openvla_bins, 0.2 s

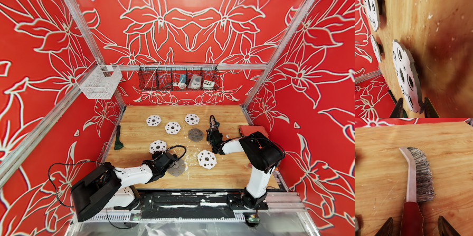R 278 119 893, 22 -27 94, 97 14 -19, 57. L -130 241 772, -21 -21 96, 8 97 23, 23. Camera 791, -1 -64 -76

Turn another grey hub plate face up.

128 130 133 128 129 128 153 129 134 131 129 129 129 64
